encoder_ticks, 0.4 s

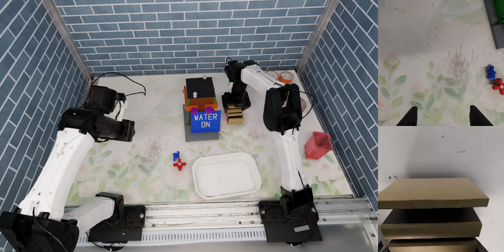R joints 17 138 121 -72 0 14, 451 -175 45, 0 1 -100, 3 -100 -1, 70. L joints -10 59 63 -65 0 0, 237 263 215, 45 -9 -89, -18 -98 1, 60. Camera -179 35 836, 57 0 -82, -3 -100 -2
2239,3618,3420,1227,2045,2208,70,1934,2724,2765,1304,2053,2044,60

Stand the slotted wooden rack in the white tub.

2211,3378,3180,1217,2044,2176,29,1934,2724,2765,1304,2053,2044,60
